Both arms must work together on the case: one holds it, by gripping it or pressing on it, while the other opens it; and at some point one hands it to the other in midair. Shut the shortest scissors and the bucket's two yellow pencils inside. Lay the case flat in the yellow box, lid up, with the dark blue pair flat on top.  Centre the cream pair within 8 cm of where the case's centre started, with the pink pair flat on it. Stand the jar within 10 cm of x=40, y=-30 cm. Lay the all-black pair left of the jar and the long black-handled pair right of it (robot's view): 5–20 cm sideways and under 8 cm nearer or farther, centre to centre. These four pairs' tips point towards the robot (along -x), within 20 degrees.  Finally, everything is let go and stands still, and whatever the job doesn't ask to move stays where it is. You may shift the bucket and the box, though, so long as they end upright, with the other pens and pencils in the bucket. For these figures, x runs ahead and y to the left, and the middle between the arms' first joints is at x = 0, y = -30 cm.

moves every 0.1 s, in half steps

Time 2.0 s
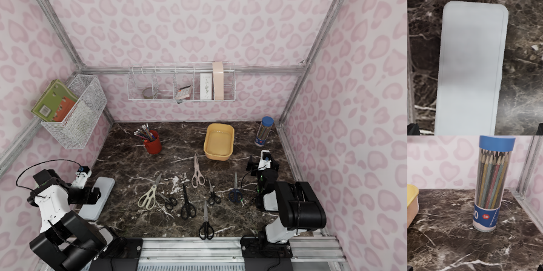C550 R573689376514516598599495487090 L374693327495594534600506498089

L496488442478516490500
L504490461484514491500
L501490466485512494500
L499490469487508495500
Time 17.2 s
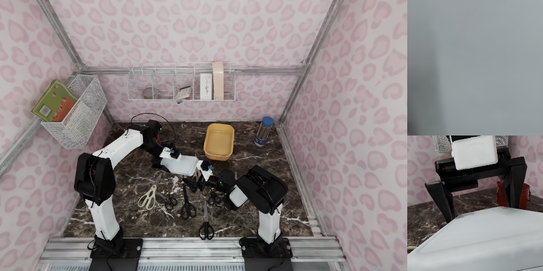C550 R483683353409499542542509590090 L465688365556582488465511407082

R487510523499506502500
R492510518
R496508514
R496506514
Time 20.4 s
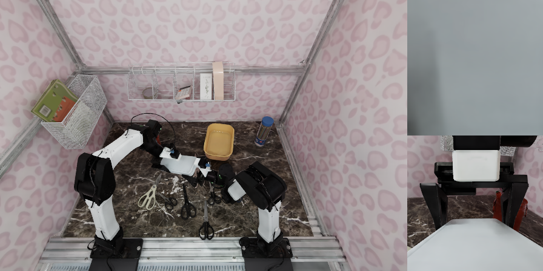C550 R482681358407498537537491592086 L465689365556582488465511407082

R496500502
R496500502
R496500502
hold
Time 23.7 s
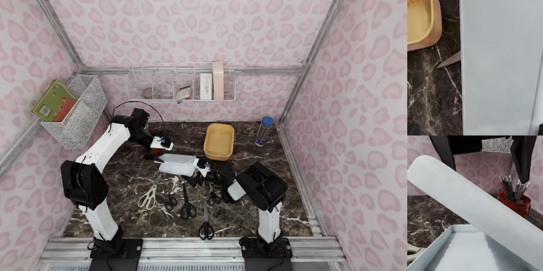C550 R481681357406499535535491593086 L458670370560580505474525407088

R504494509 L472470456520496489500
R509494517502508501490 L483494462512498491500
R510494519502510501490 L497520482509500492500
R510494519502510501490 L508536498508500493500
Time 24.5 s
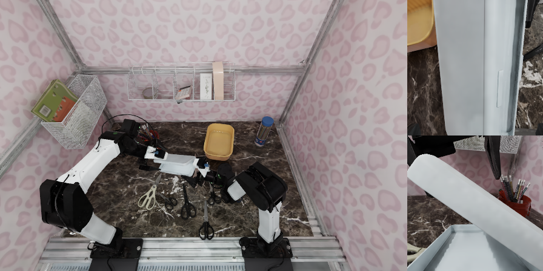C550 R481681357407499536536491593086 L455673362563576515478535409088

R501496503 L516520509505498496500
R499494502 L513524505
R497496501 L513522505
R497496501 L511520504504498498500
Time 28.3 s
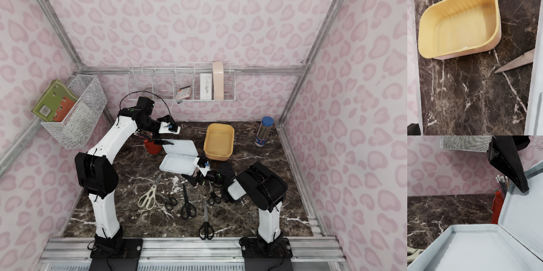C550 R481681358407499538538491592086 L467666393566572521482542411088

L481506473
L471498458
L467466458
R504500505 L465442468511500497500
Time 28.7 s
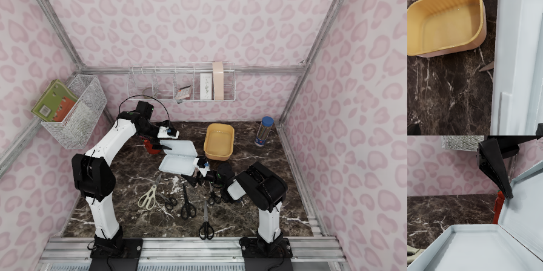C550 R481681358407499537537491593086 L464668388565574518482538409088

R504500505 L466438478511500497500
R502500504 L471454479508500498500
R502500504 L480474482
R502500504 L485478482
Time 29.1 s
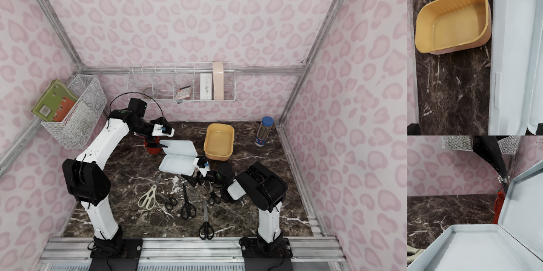C550 R481681358407499537537491593086 L461662386565573522483542411088

L485478482
L483474481
L482470483
L482466483505502496500
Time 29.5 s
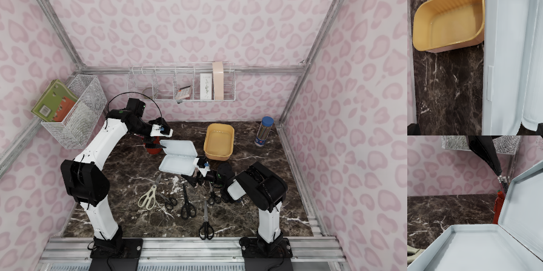C550 R481681358407499537537491593086 L459662385564574521483540410088

L484462484507502495500
L489462487507502495500
L493468489507504495500
L494478490505504496500
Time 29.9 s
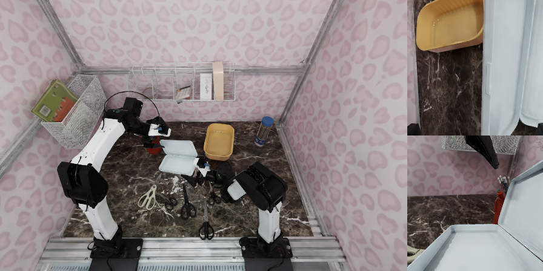C550 R481681358407499537537491593086 L458660384565573522484542411088

L495480493505504496500
L495480493
L495480493
L497482494
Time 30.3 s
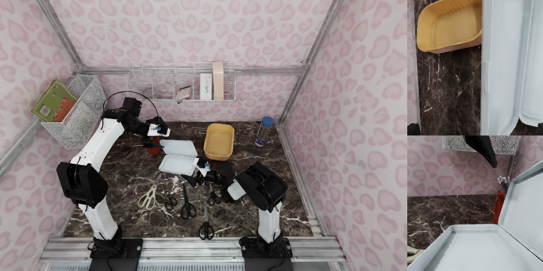C550 R481681358407499537537491593086 L457659384565572522483542411088

L499484495
L499490497
hold
hold
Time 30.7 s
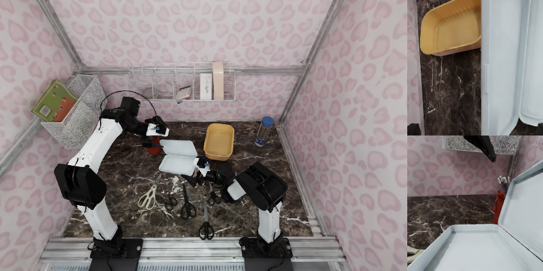C550 R481681358407499537537491593086 L457657383566571522483544412088

hold
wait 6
R511500509500504500490 L502504501467466490500
R520500518500506500490 L502504501437432477500
R529500526500510500490 L502504501410404469500
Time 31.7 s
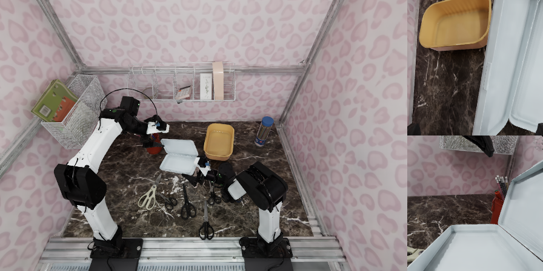C550 R482681359408499538538491592086 L457657383567571523500531405088

R532500528498510499490 L500506500396390463500
R538500531498512499490 L500506500389384461500
R541500533498514499490 L500506500387382460500
R546500536498516499490 L502506501385380459500
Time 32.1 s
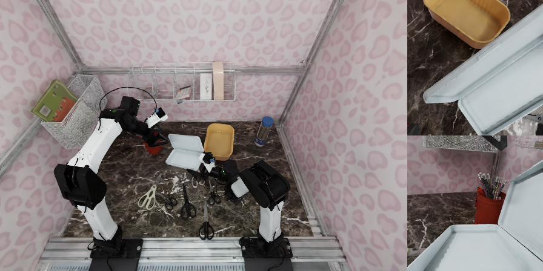C550 R488681364410499544544491589086 L457657383566571522546485412088

R546500536498516499490 L501504503385378459500
R542500531500514500490 L495508509413402475500
R537500528500512500490 L489512512441426494500
R533500526500510500490 L482518520463442511493
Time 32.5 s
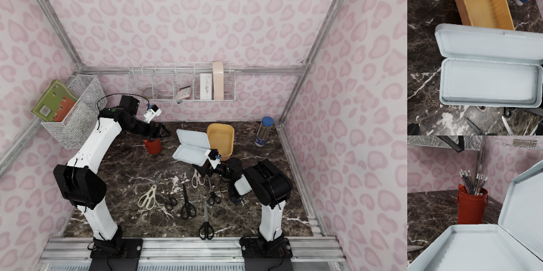C550 R495681371414499552552491585086 L456655383564573524575446462087

R532500525500510500490 L473532526472446525493
R521500516500506500490 L469542530475448532492
R509500508 L469548533477448535495
L465554533479448536493
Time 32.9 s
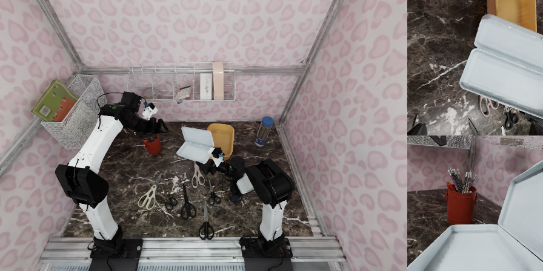C550 R499681374417499555555491583086 L453656386550581530587453485077

L461554531482446538495
L459550532485444538493
L458546533490444538495
L458544536492442537493
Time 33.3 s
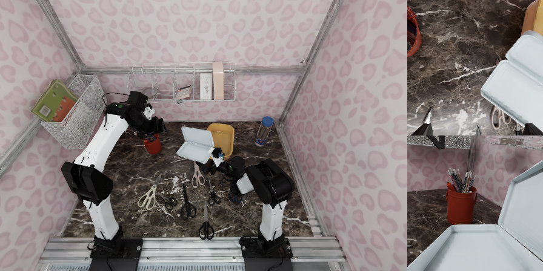C550 R499681374417499555555491583086 L449659390530589535594466508068

L457544535495442536495
L457544535500442537493
L456542532502442536495
L455540534507442536493
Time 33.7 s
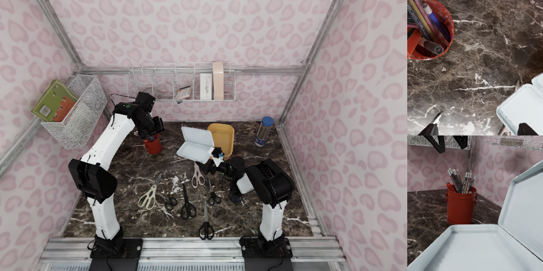C550 R499681374417498555555491583086 L445663392509592539593478531059

L456536537510442536495
L455534539514442536493
L455532541518442536495
L455528541521442535493
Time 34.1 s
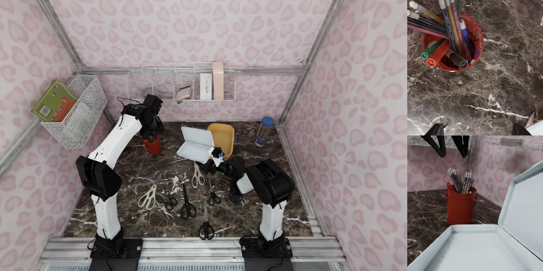C550 R499681374417498555555491583086 L441666395490590542586487549052

L456528540526444536495
L455528539528444535493
L456526537531446534495
L455530534531448534493
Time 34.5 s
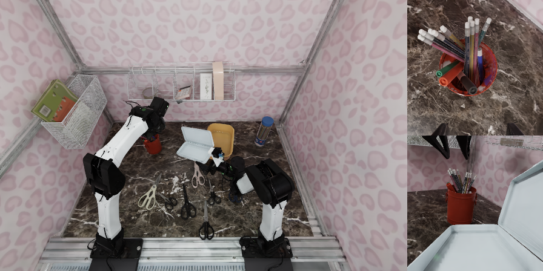C550 R499681374417498555555491583086 L436667400467581548572489568042

L456536532532448537495
L456536532535450536493
L457534531536452537495
L458530529539454536493
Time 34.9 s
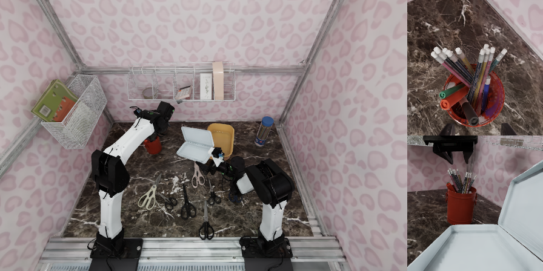C550 R499681374417498555555491583086 L432670404450571549559486579034

L459526527542456536495
L456530528544458537480
L455532530544460537482
L465526521533470531491
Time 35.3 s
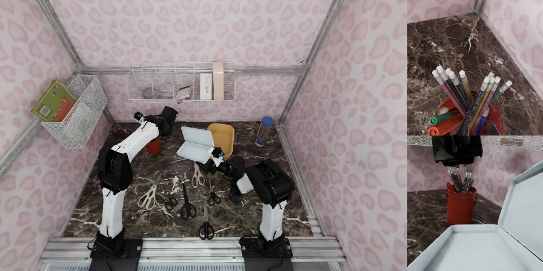C550 R499681374417498555555491583086 L427673409433554551545475586012

L467528518524478526500
L468526512516484521500
L470528513512488519500
L468530512508488518500
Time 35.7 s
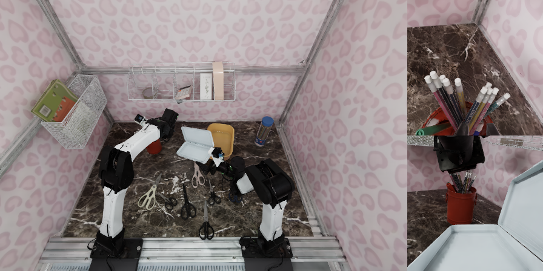C550 R499681374417498555555491583086 L425675411430548552542469585012

L471530506505490519500
L475530504501492519500
L477534500496494519500
L476532502496494519500
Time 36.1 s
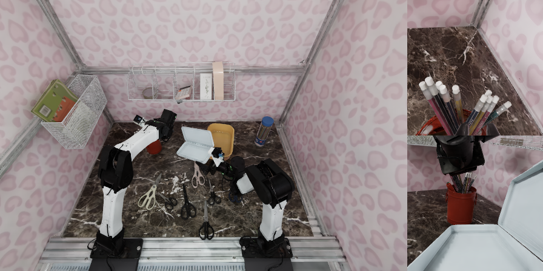C550 R499681374417499555555491583086 L423677413429546553541466585012

L474536501496492519500
L478534499494492518500
L481532496494494518500
L485530494494494518500
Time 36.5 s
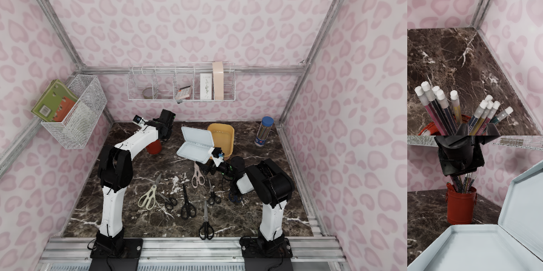C550 R499681374417499555555491583086 L422678414428545553541466585012

L485528494494494518500
L486526492494494518500
L484526491493494517500
L486524492494494515500
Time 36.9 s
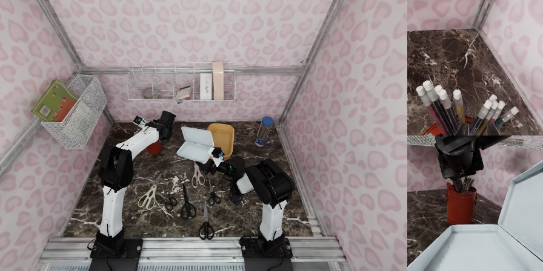C550 R499681374417499555555491583086 L421680414427544552542468585012

L490516494496494511500
L493504496499496506500
L495496497
L497494498
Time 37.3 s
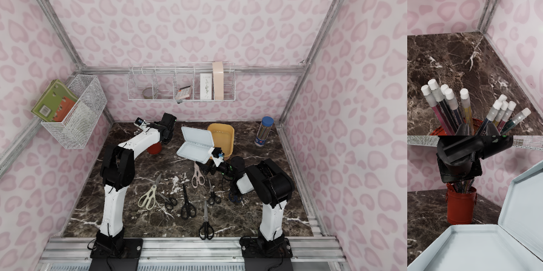C550 R499681374417499555555491583086 L420682413424541550541471586012

L498494499
L501496498
L501496498
hold
L501496498
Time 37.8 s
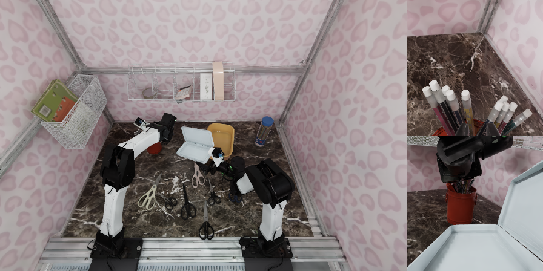C550 R499681374417499555555491583086 L420682413424541550541472587012

L502496501
L502496501
L502496501
L502496501
L502496501
L502496501
L502496501
L502496501
L502496501
L502496501
L497496501
L495496501
L488496500
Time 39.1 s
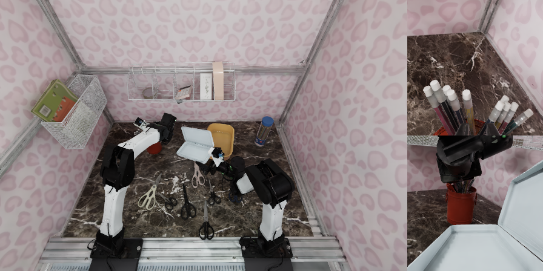C550 R499681374417499555555491583086 L419682413424542550541472587012

L484498500
L482498499
L484492500
L492484502
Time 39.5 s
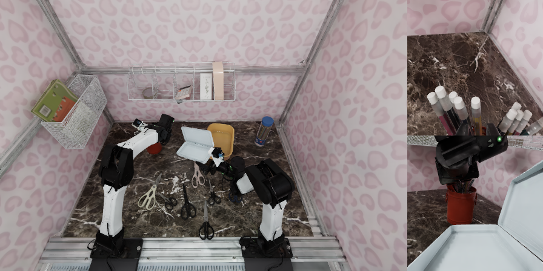C550 R499681374417499555555491583086 L417684413423542549540472587012

L496482502
L500484500
L500486500
L495486501
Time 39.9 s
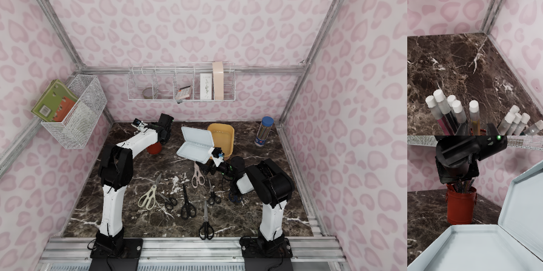C550 R499681374417499555555491583086 L417683413424542549540471587012

L492488502
L487490506
L483494509
L487496506
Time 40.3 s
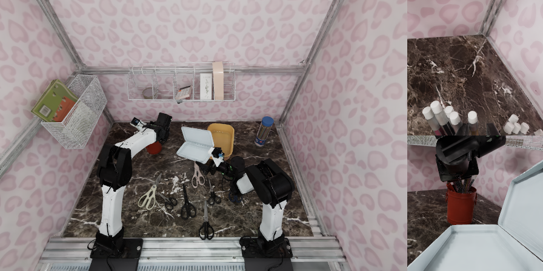C550 R499681374417499555555491583086 L415683414424542549540471587012

L488498505
L488500505
L491498504
L494496503
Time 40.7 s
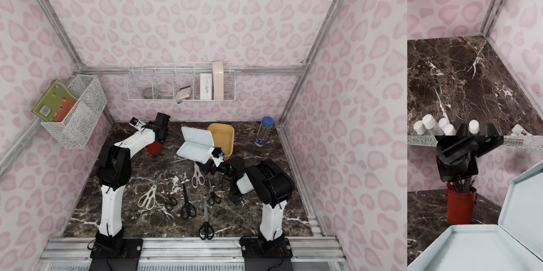C550 R499681374417499555555491583086 L413683415424542549540471587012

L497496501
L500496500
L500496500501502503495
L500496500502502501495
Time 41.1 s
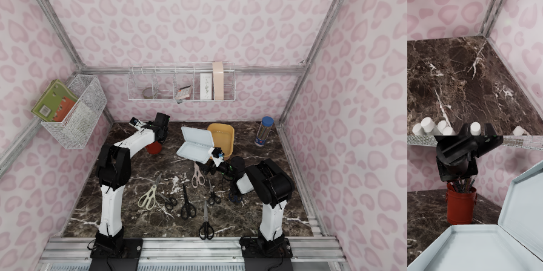C550 R499681374417499555555491583086 L413683415424542550541471587008

L500494500502500501495
L500494500502500501495
L500496500500500500495
L500496500500500500495
L500496500500500500495
L500496500500500500505
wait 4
L497486498
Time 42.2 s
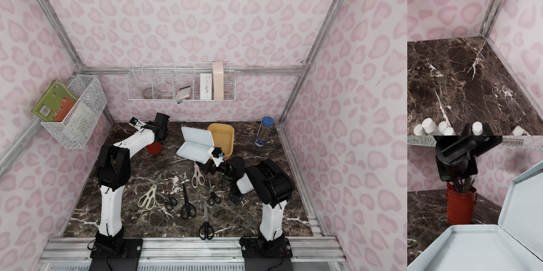C550 R499681374417499555555491583086 L413683415424541550541472586005

L493472496
L484444491
L477422487
L471404483
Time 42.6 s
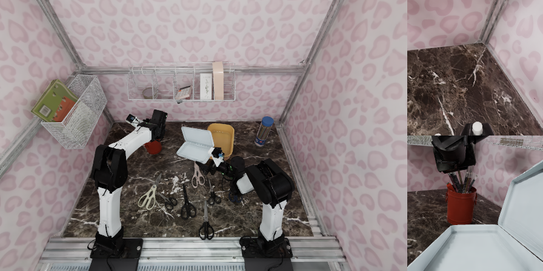C550 R499681374417499555555491583086 L411674413424541550541471586005

L470396480
L468398479
L469406478
L473410480493502500500
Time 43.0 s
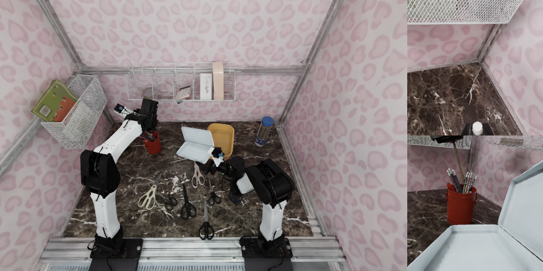C550 R499681374417499555555491583086 L405655411424540551540468586005

L474412481492502502500
L485422487492502502500
L494434490490502501500
L500468493490502501500
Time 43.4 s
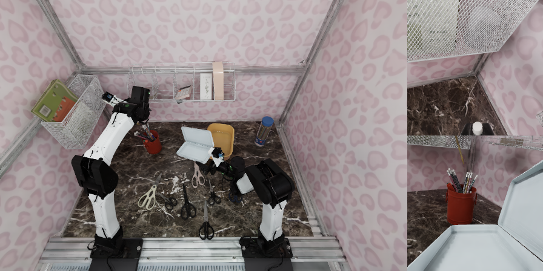C550 R499681374417499555555491583086 L403637408424538553540464584005

L502506501487502502500
L503546506480502502500
L504548509483502502500
L504544514487500502500
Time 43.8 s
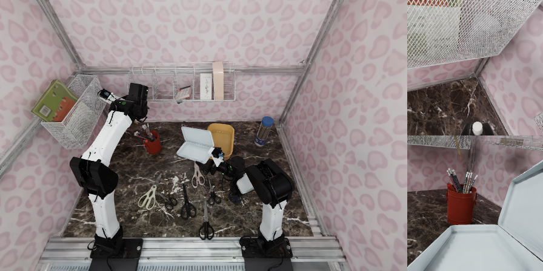C550 R499681374417499555555491583086 L402635407424539552541467585005

L504540516490500501500
L504538516490500501500
L504530514493500500500
L502512508
